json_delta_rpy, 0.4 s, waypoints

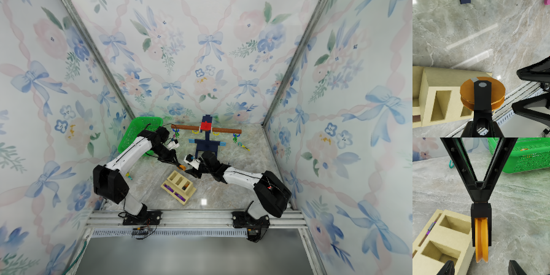R 240 53 161, 24 86 -46, 96 -27 0, 47. L 260 127 186, -12 -48 -87, -23 -84 50, 16. Camera -121 -56 898, 63 0 -78, 0 -100 0

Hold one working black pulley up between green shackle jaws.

{"right": {"position": {"x": 10.1, "y": 34.6, "z": -18.6}, "grip": 0.50}, "left": {"position": {"x": -0.3, "y": 0.3, "z": 0.1}, "rotation": {"roll": 0.3, "pitch": 0.0, "yaw": 0.1}, "grip": 0.01}}
